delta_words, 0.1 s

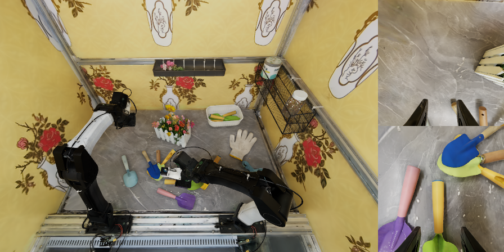R -68 773 309, -47 86 18, 10 -15 98, 53. L -338 668 587, -3 88 48, 100 0 6, 35. Camera 862, -1 77 64, 100 2 0

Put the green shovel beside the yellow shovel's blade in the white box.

R left 3 down 10 away 2 tipaway 1 tipright 4 open 1 L open 2
